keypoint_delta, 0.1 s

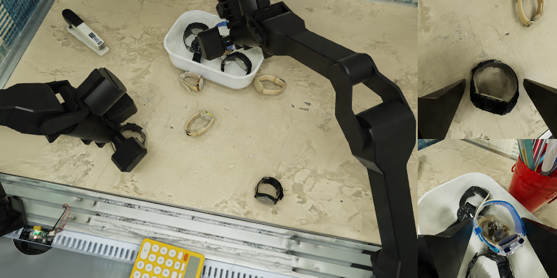R 43 626 612, -35 68 65, 89 1 46, 64. L -179 672 357, 32 90 30, 67 1 -74, 86. Camera 710, 0 89 46, 100 0 0

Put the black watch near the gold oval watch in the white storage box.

R500512500536501518465500481 L504512503502499497496499503
